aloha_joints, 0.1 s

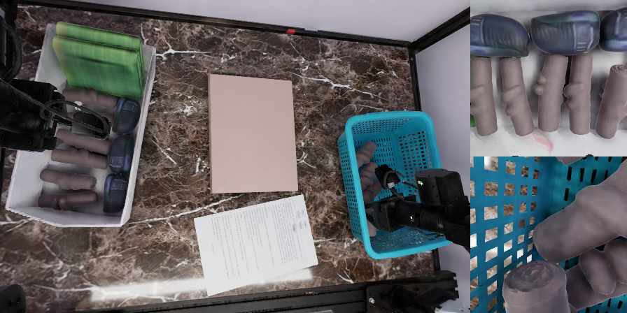R joints 21 83 52 -49 -8 7, 248 -295 67, 10 19 -98, 21 -96 -16, 51. L joints 3 121 124 -90 10 102, 410 399 167, 2 -17 -99, -99 13 -4, 41. Camera 289 202 702, 13 -22 -97, -2 -98 22
[0.059, 2.115, 2.159, -1.571, 0.170, 1.773, 0.43, 0.359, 1.451, 0.900, -0.852, -0.141, 0.121, 0.53]

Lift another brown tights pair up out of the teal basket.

[0.056, 2.088, 2.170, -1.550, 0.175, 1.769, 0.43, 0.362, 1.453, 0.900, -0.844, -0.145, 0.116, 0.53]
